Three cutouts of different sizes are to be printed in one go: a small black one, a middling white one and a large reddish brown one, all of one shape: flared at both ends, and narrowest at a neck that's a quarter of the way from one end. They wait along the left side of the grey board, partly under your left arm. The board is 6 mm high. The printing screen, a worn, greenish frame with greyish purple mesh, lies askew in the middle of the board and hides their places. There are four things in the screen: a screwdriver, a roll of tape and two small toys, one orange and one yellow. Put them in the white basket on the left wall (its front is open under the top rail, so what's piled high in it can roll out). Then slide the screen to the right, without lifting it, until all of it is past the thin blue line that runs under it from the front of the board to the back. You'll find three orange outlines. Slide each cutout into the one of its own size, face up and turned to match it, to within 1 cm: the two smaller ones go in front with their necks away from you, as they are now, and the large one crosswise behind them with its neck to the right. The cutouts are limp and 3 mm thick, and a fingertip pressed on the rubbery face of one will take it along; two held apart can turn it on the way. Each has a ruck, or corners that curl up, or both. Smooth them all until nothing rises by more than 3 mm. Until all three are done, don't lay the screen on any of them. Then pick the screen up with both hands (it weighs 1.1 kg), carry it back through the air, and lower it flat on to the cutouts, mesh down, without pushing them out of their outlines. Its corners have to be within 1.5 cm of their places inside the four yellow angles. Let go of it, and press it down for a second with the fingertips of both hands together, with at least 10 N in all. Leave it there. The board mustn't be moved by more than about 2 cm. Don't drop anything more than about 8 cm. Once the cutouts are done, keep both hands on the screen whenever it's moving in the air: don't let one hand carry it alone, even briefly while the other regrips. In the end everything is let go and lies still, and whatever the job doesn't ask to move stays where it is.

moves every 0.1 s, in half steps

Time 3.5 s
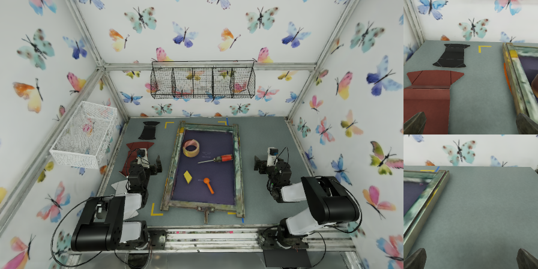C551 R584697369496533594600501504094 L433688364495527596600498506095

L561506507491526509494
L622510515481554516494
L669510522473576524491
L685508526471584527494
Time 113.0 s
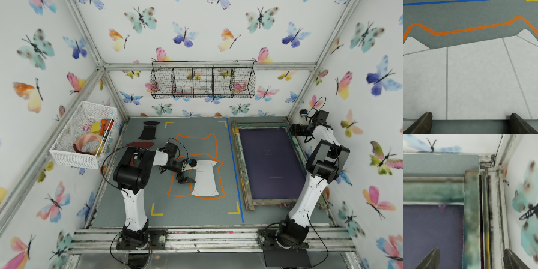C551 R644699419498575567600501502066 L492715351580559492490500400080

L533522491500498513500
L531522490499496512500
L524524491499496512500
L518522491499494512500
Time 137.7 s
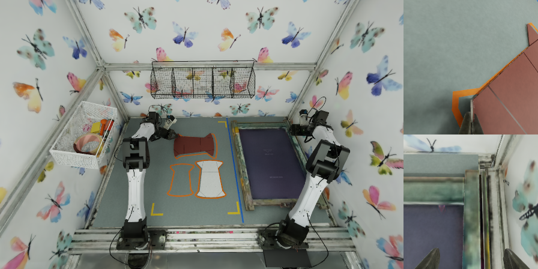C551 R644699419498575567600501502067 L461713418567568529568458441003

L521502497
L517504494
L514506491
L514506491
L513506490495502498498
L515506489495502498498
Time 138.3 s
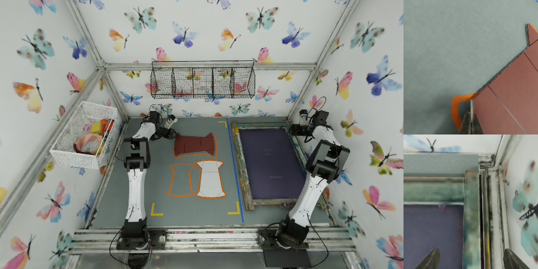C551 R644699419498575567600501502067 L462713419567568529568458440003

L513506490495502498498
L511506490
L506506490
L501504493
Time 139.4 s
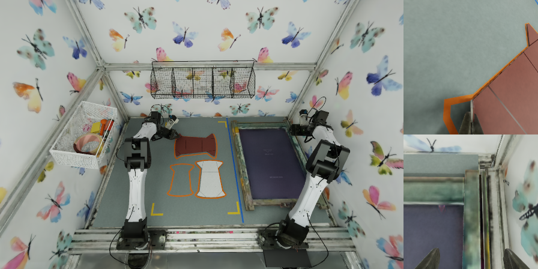C551 R644699419498575567600501502067 L464713418568568527567457440003

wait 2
L502496499503500501498
L501490502507500501498
L501494497503500501498
L498498492
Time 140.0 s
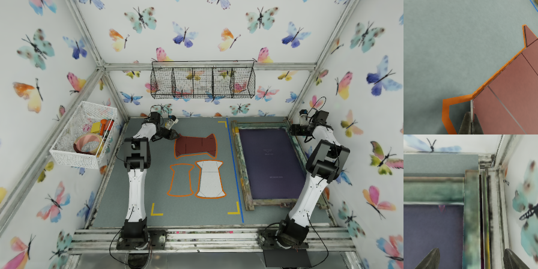C551 R644699419498575567600501502067 L464713417569566528566456440003

L499502489498500505514
L499504489496500506514
L490492483498502510513
L479476483502504514500
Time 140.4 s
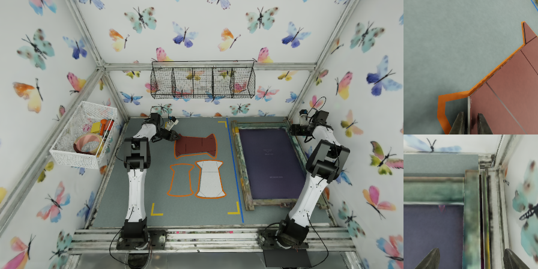C551 R644699419498575567600501502067 L464714416570566526565454440016

L457466489512504530500
L438454496519500544500
L433444512529498557494
L430434526538494566494
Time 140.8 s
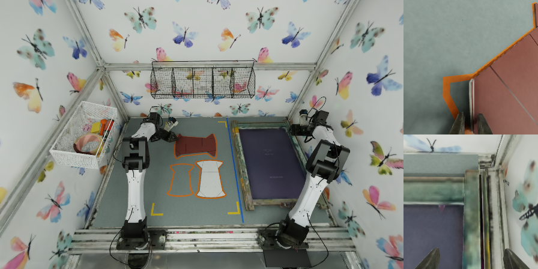C551 R644699419498575567600501502067 L459714413559576526571467438014

L450428535541494563493
L471426538541496558500
L496432539540500552500
L513442536537502547500
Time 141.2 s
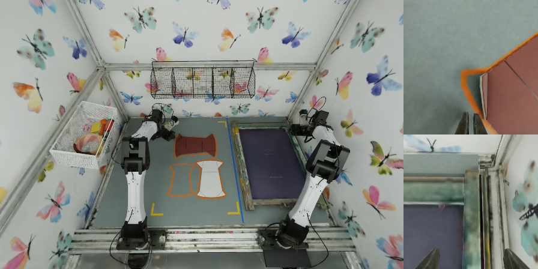C551 R644699419498575567600501502067 L457711414539585534576491436008

L525454526530504535493
L534458520525506526493
L534454517520508510500
L536452510513508499500
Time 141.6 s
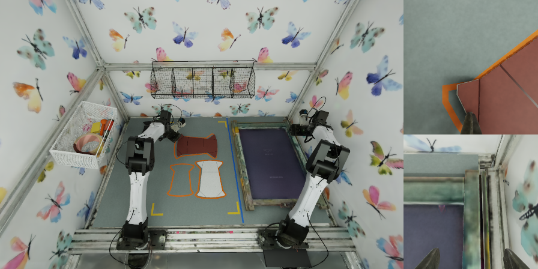C551 R644699419498575567600501502067 L464713414533587536574500432000

L523450511512506497500
L511450515512504497500
L504450518513502499500
L502450519515500499500
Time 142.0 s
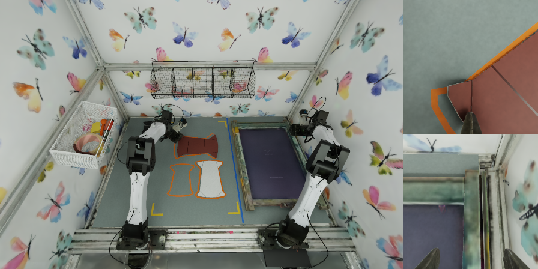C551 R644699419498575567600501502067 L466713413535587534572498431000

L501450522515500499500
L501450522516500501500
L501450522516500501500
L501452522515500499500
L500456520513500500500
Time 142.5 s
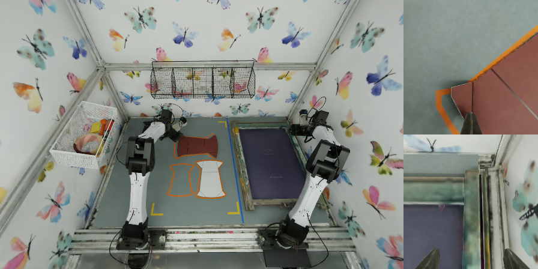C551 R644699419498575567600501502067 L466709414536586537572500431000

L501470515510500502500
L499490507
L497508499
L497514495
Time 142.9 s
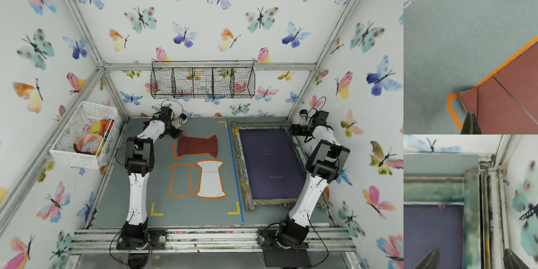C551 R644699419498575567600501502067 L466705416536584541572503431000

L497514495
L497514495
L497512495
L500512496
L500512496
L500512496
L500512496
L506520504497506499500
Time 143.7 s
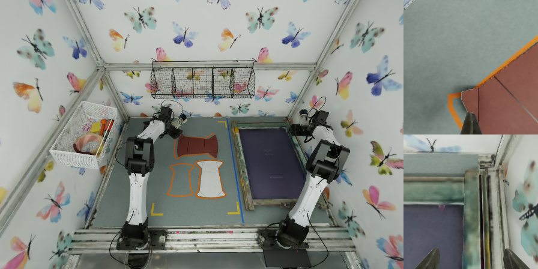C551 R644699419498575567600501502067 L466705416535584541572504431000

L515528513497512499500
L517536516497512499500
L518546514495508498500
L514550502492506497500
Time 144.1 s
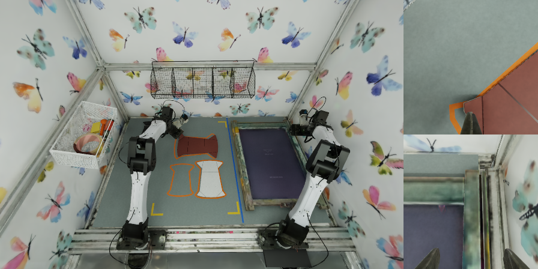C551 R644699419498575567600501502067 L467708419535584540569505428000

L512544501494504496500
L508536503
L506532504
L504530505
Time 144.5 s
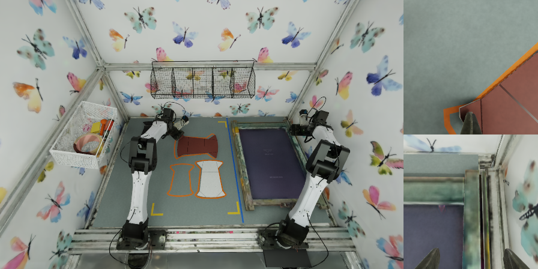C551 R644699419498575567600501502067 L468711419536585539569504428000

L502534504
L499540498
L498544496494502496500
L501540493494502496500
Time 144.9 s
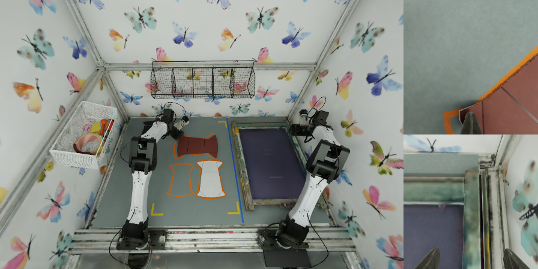C551 R644699419498575567600501502067 L468712419536584540569505427000

L502536495494502496500
L502532495
L502530495
L502530495
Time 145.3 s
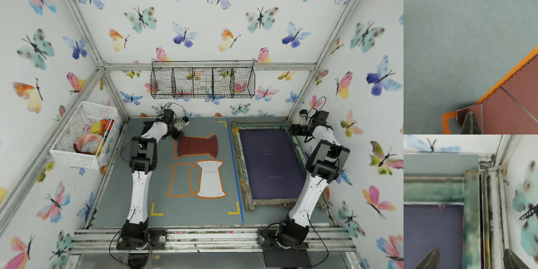C551 R644699419498575567600501502067 L468713419537584539568504427000

L500528496
L498520496
L498516496
L498516496
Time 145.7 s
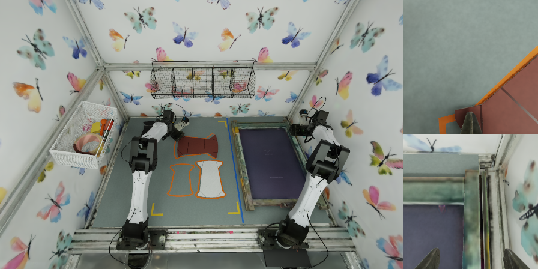C551 R644699419498575567600501502067 L469714419539584539568503427000

L498514496
L497514495
L497514495
L497514495
L497514495
L498514496
L498514496
L496512495
L496512495
L498512496
L493512494497498504500
L488512493497496504500
L481512491497494504500
L475514490497492504500
